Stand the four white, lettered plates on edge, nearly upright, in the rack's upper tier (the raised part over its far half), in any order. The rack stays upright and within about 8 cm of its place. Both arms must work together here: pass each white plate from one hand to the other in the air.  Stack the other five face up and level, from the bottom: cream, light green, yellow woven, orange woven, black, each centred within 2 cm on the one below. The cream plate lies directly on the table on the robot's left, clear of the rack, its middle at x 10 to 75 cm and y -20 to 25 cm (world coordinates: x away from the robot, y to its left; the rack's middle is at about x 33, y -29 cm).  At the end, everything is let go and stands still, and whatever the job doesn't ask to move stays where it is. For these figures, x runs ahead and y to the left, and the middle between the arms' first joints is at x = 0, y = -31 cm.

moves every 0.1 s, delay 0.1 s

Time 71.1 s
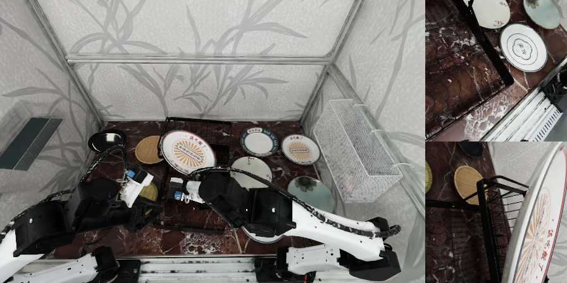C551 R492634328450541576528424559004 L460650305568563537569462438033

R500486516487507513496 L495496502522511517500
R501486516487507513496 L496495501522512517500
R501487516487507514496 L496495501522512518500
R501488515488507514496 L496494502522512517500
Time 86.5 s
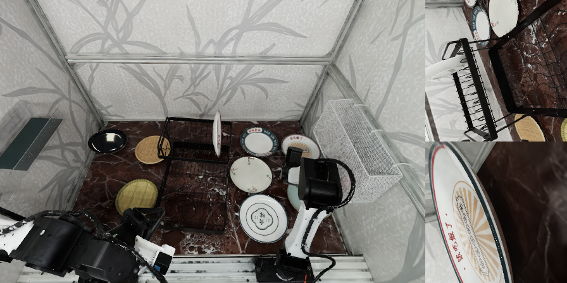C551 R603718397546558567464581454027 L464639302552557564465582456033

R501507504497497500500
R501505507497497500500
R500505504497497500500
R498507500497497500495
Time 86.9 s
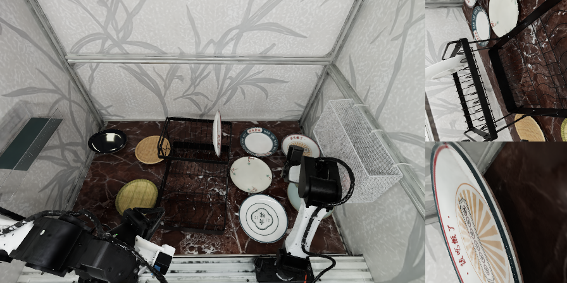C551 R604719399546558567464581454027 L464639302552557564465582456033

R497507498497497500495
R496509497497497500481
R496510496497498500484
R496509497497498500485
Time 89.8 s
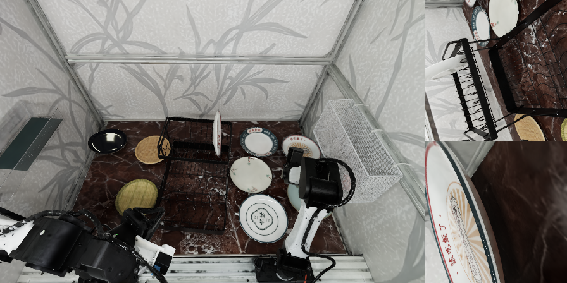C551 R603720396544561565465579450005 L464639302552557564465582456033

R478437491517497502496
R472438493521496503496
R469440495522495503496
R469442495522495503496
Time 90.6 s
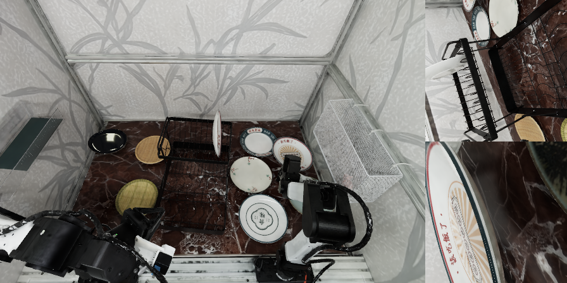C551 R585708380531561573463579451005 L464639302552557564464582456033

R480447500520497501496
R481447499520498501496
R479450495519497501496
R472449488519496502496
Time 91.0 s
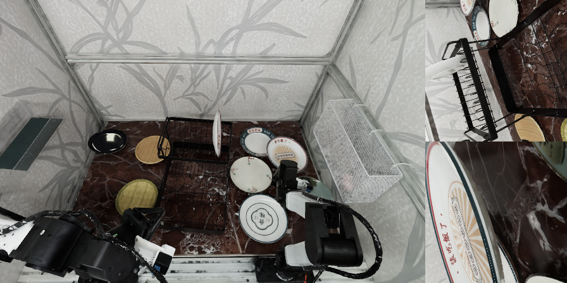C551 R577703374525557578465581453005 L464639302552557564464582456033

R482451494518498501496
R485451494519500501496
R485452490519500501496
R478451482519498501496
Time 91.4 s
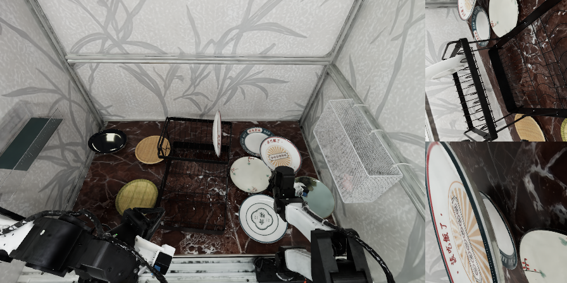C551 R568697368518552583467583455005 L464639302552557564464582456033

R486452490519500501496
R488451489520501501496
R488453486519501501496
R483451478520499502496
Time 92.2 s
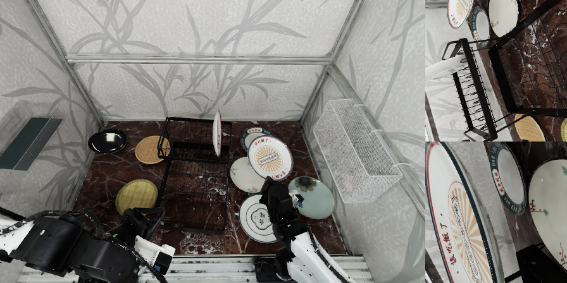C551 R553686353505537593472590465005 L464639302552557564464582456033

R493454483519502504496
R493450478520503506496
R491448470520502506496
R484438461521499508496
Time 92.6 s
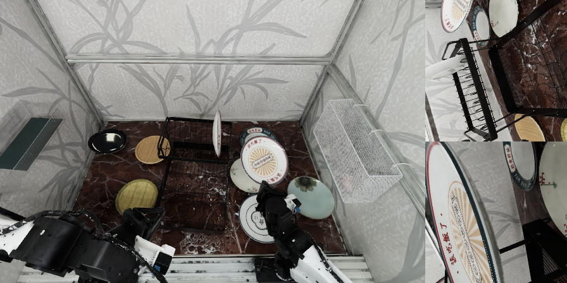C551 R546679344497527596476593473005 L464639302552557564464582456033

R487432461520499510496
R497432465515502509496
R501429466513503510496
R504432468511501509496
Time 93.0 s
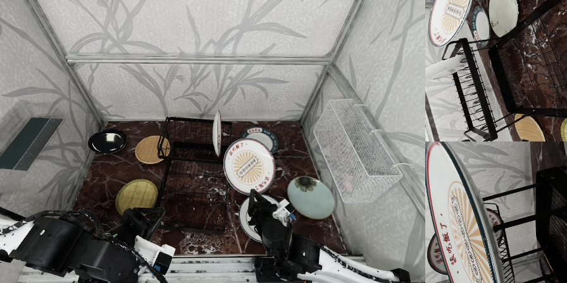C551 R532667330478514596481596481005 L464639302552557564464582456033

R504441470509498507496
R501456475507496501496
R496466478506494497496
R491474483504492494496
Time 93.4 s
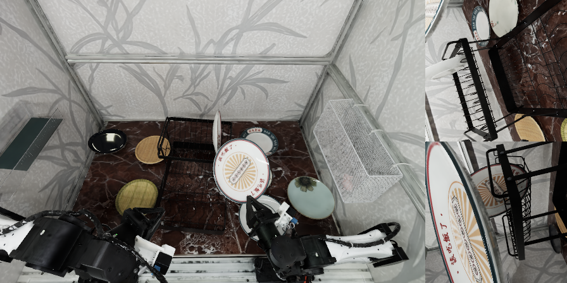C551 R525654317462506592484598487005 L464639302552557564464582456033

R486478485503489493496
R483482489501488493496
R479485489498484492496
R477487492495482491496
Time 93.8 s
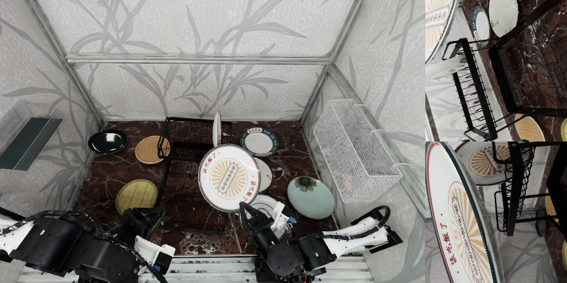C551 R519654311451509587500599490005 L464639302552557564464582456033

R477487494493481491496
R480488498491482491496
R479487497490480491496
R478484497488479493496
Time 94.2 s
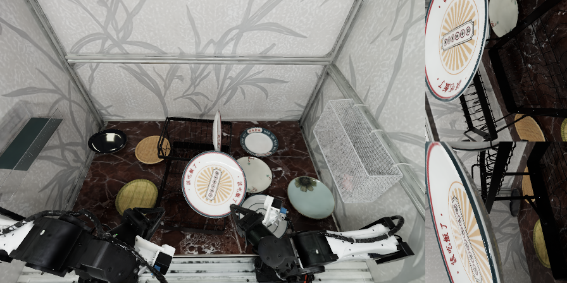C551 R512656310442525577520597484005 L464639302552557564464582456033

R478481497487478494496
R479476496488478497496
R480472495490479500496
R481468494492480503496
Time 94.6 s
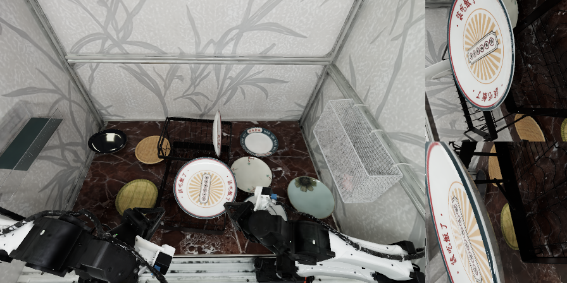C551 R509660312439548563540587473005 L464639302552557564464582456033

R483465495495483505496
R485461498497485507496
R486459500498487509496
R487457503499488509496
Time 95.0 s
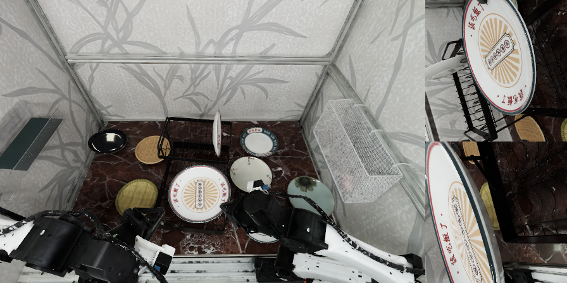C551 R506662312437562547552579466005 L464639302552557564464582456033

R488457502502490511496
R489458500505492512496
R491461499507494512496
R493459500509497513496
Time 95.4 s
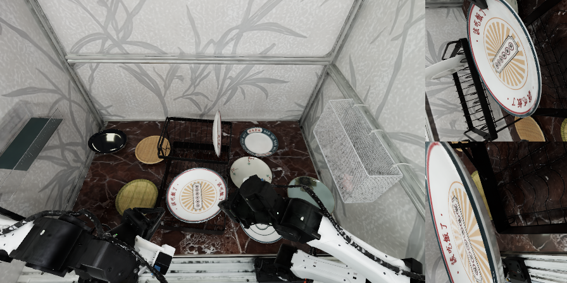C551 R505662312436568537557574464005 L464639302552557564464582456033

R493457504510499514496
R493456505510500514496
R493459506510500513496
R493469506508500511496
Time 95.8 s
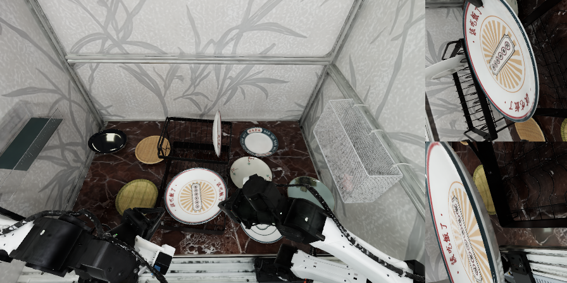C551 R505657311433564537555577466005 L464639302552557564464582456033

R494482505505500507496
R495493504503500504496
R497497503
R498499502
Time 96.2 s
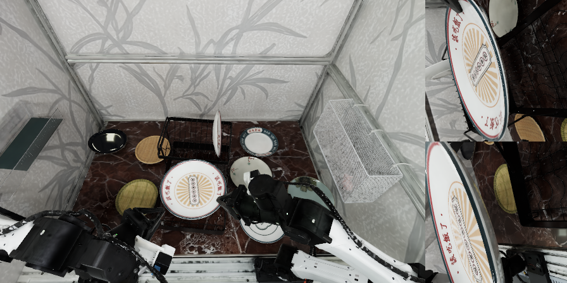C551 R503651312428557540549582471005 L464639302552557564464582456033

R499502501
R500503500
R501504500
R501504500
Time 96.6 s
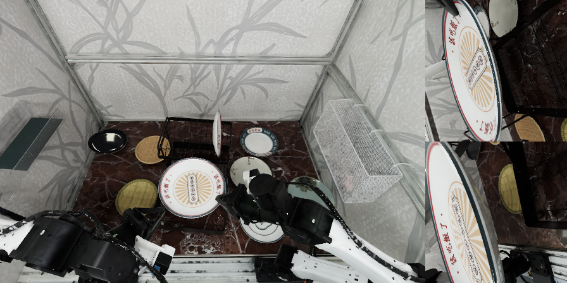C551 R503650312427555540548583472005 L464639302552557564464582456033

R501504500
R500504499
R500504499
R500504499
R500504499
R500503499
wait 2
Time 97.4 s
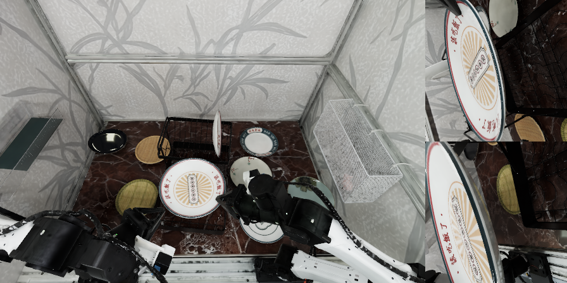C551 R503651312428556540548583472005 L464639302552557564464582456033

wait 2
L504508507500500501500
L507515514
L513523521500501502500
L518522523500503500500
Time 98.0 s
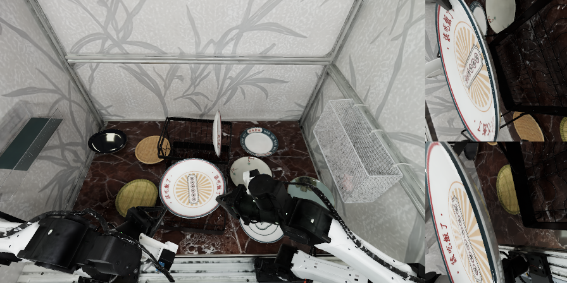C551 R503651312428556540548583472005 L464643305549558565463581455033

L523516519500505498500
L525510515500506497500
L521501506500507496467
L516497501500506496467
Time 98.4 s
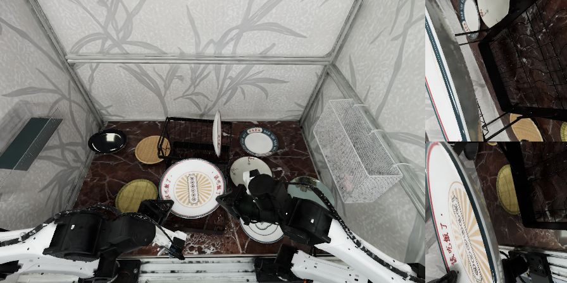C551 R503651312428556540548583472005 L467650312546559566462580455024

L510497498500505497486
R500497501 L507498498500503498495
R500497501 L507498498499503498495
R500497501 L507498498499503498495
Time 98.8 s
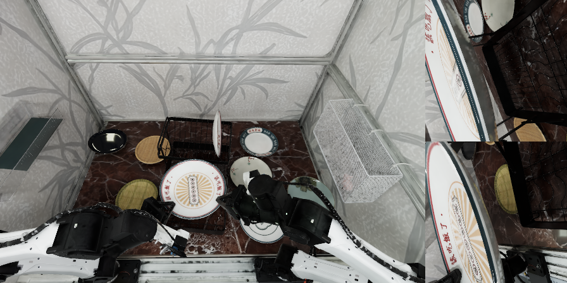C551 R503652312428557540549582471005 L469650313548558566462581456005

R499497501 L507498498499503498495
R499498501 L506499497499503498495
R499498500500500501525 L506499497499502498495
R499497500500499501525 L505499497499502498495
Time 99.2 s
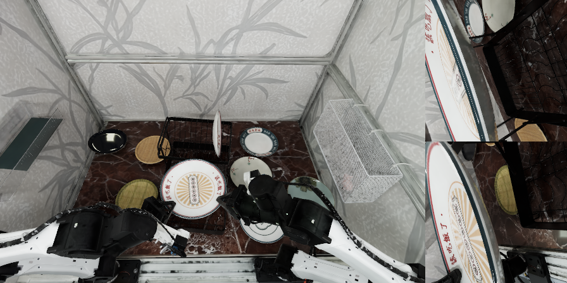C551 R503652312428556540549583471007 L469650313548558565461581456005

R499498500500499501518 L504498498
L500496501
L500496501
L500496501
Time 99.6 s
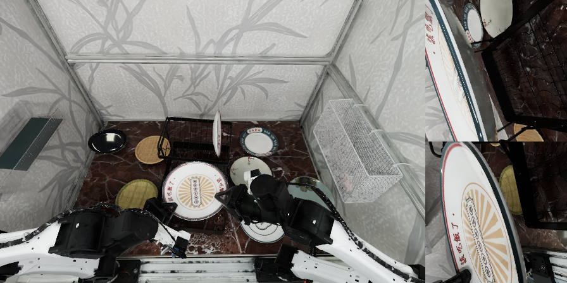C551 R503650312427555541547584472028 L470651313550559563461581456005

R510495494 L499496501
R519489489 L499496501
R533491488499500496500 L499497501
R544498489498499493500 L497499501
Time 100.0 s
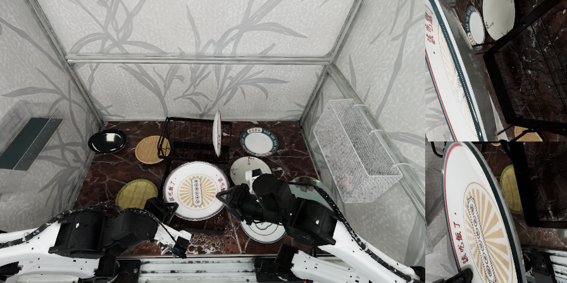C551 R505648312427554541546584472028 L472650312552558563463582456005

R543506491497499491500 L494502502
R538524492495496489500 L493497502500497500495
R532542492492493486500 L495490502498496496495
R529548492491493486500 L497486503498495493495
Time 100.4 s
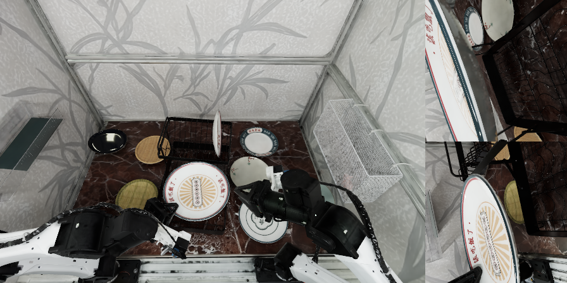C551 R518643314430552548545585472028 L471651312551559562461581456005

R525552488491491488500 L498474506495492487495
R522552485491490490500 L500465508492489481495
R523551484491491491500 L501460513489487477495
R522549484491491492500 L503462517488485476495
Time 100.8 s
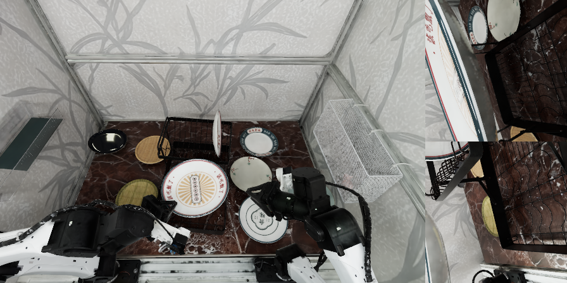C551 R529654318437560549552580469028 L470645313553557562471582450005

R519548481492491494500 L505467519486485477495
R517548480492491495500 L508469519486486477495
R515546478492492496500 L510469521486486476495
R513543478492492497500 L511469522486486475495
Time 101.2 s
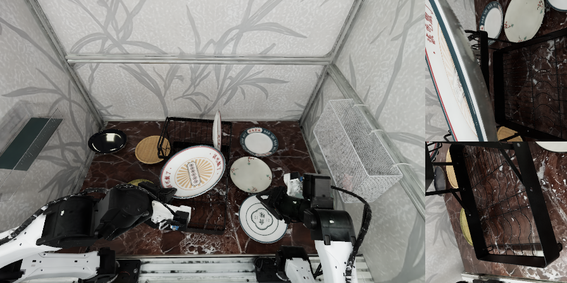C551 R538666319443566549558575467028 L471638318554555564494578438005

R512541478492493499500 L514468524486486474495
R510540478492493500500 L516467525486487473495
R509539477492493502500 L518466527486487472495
R507537476492492503500 L518465528487487472495
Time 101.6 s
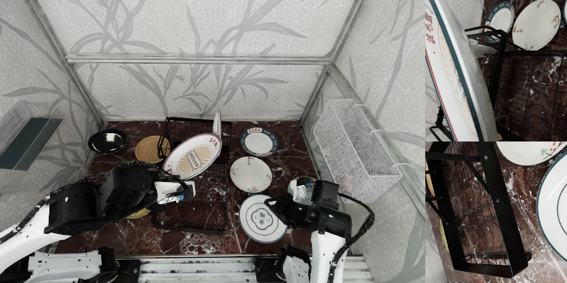C551 R547676318449570550562570465028 L473634325554555564517567428005

R505534476493492504500 L518465528487488471495
R503532476493492505500 L518465529488488471495
R503529476494492506500 L518465530488488471495
R504528476494493507500 L518465530488488471495
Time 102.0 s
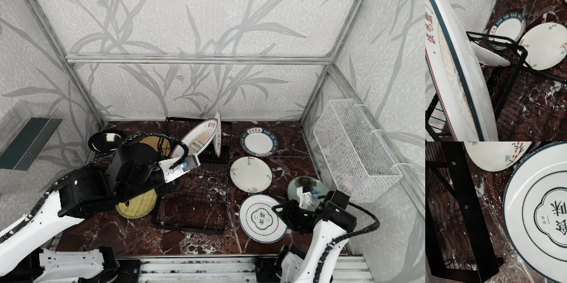C551 R555686316452573548565567463028 L477629333555553564539551423005

R506528475494492508500 L518466531488488471495
R506528474493491508500 L517468532488488471495
R508526473493490509500 L517470533488488471495
R508523473494490509500 L517472533488488472495
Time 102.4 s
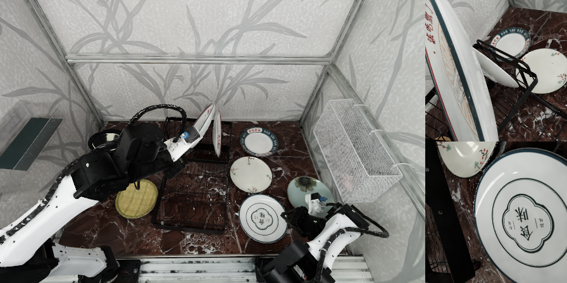C551 R565695314452574546564566461028 L482625342557551564558530424005

R508519475495490509500 L517475533488488472495
R506514478495489509500 L516478532488489473495
R497505483496490508500 L512480524493492478495
R495502488497492508500 L511482522494493479495
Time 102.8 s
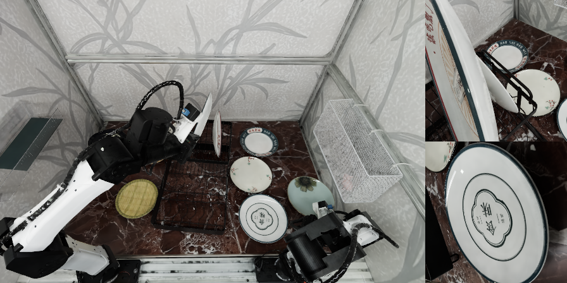C551 R574703309447575541564566461028 L486624350559550564571506430005

R492500490497494509500 L510482521495493480495
R490500491496496511500 L511482523495493481495
R487498491496497511500 L509482520497494484495
R485497493496497511500 L508482517498495485495
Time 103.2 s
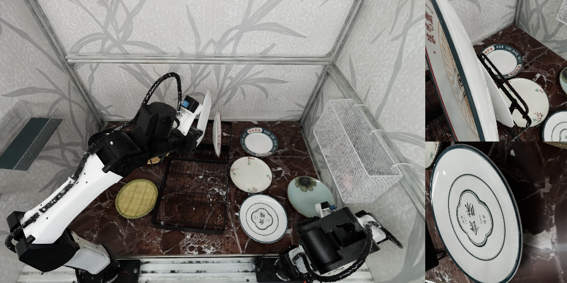C551 R579706308447576539567565464028 L489625355560549564576491435005

R483496493496498512500 L506482515499496486495
R482496494496498512500 L506481515500496487495
R481496494496498512500 L506482516500496487495
R481496495496498512500 L507483516500496488495
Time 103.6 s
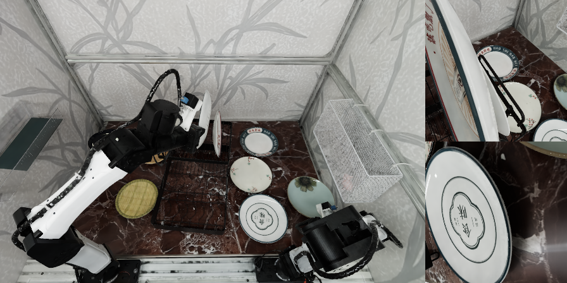C551 R580708308448576538568564465028 L491626357560549563578482439005

R480497495496498513500 L506483517500496488495
R480496494496498513500 L505482515502497489495
R478493493495498513500 L503481512503498491495
R477491493496498513500 L502480509504499492495
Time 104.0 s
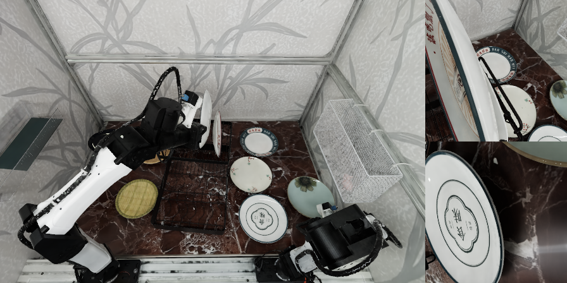C551 R582710309448576538568564465028 L492627359561548563578476443005

R477490493496498513500 L502481508504499493495
R477490493496498513500 L502482508505499493495
R476490493496498513500 L502481508505499494495
R477490493496498513500 L502483507505499495495
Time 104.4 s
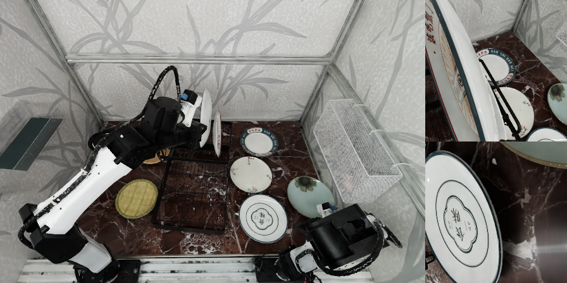C551 R582710309447576538568565465028 L493626360562547563578474443005

R478490493496499512500 L502488505503499496495
R481491494496499510500 L501494503
R485493495497500508500
R488494496497500506500 L500502501
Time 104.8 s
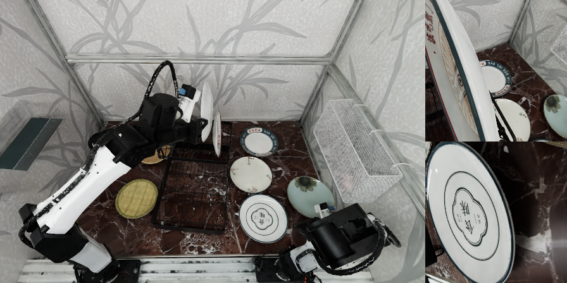C551 R578708308442573536565568465028 L493622361563541566577473443005

R492496496498501505500 L500503500
R495498498499501503500 L500502500
R497500498
hold
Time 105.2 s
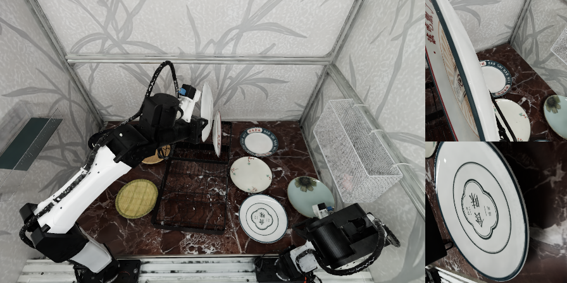C551 R576707307439571534561570464028 L493622362563542566577472443005

hold
hold
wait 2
R501514503 L497509501501501502495
R501528506 L495518503502500504495
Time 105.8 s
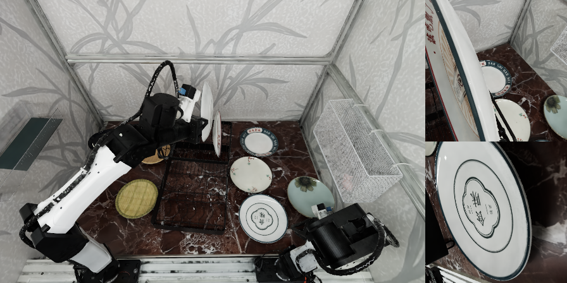C551 R575707307438571534561571464028 L493622362563541566577472443005

R501540508 L494525504503501505495
R504545512501500497500 L493525502504501505495
R505533513502501495500 L493514499505501502495
R506520514503502494500 L494503497507501499495
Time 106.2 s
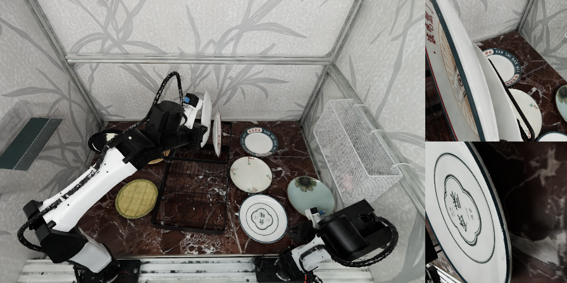C551 R572717307435569531559572463028 L493634364560548564579476444005

R502509516504503495500 L495498496508501498495
R496504517504503497500 L495499497507501498495
R492502518504503498500 L496502497506501498495
R492500518504503498500 L496506498505501499495
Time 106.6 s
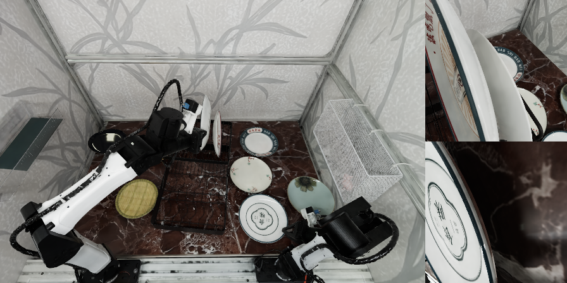C551 R571721309437571530561570463028 L492637364560546565579477443005

R497501515504504498495 L495509497504501499495
R502501512504504499495 L494510497504501499495
R506503509503504499481 L494511496504501499495
R507504508503503499483 L495512496504501498495
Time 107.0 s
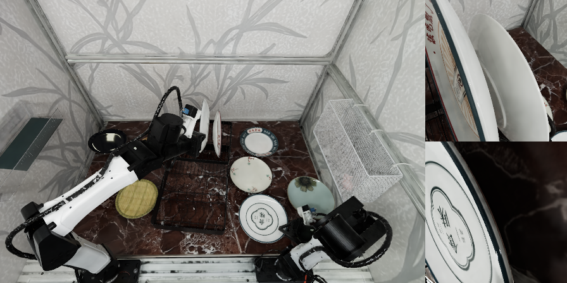C551 R568721311438572531562569463020 L491643365559546566580478444005

R506503507503503500484 L496505496505501498495
R505503507503502499492 L497497495505502498495
R507504505503501497493 L498496496503502499495
R509506504502500495494 L498496495503502500495
